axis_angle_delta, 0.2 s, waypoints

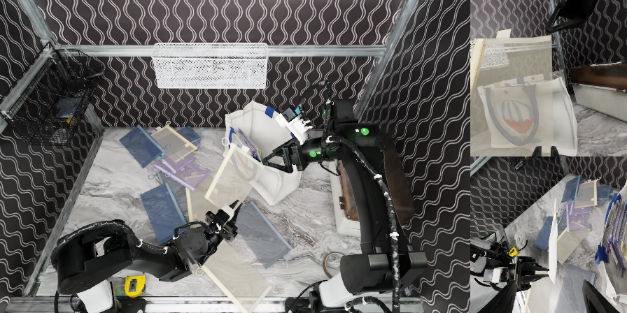R 302 -155 353, 24 82 -52, 76 -49 -43, 69. L 250 -64 185, 79 -61 6, -59 -79 -19, 11. Camera -129 -55 885, 63 0 -78, 0 -100 0

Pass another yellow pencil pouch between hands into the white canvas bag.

right position: 0.0 0.0 0.0; rotation: -0.77 0.02 0.63 0.4; gripper: 7.0
left position: -0.1 0.1 0.4; rotation: -0.94 -0.27 -0.20 0.4; gripper: 0.0
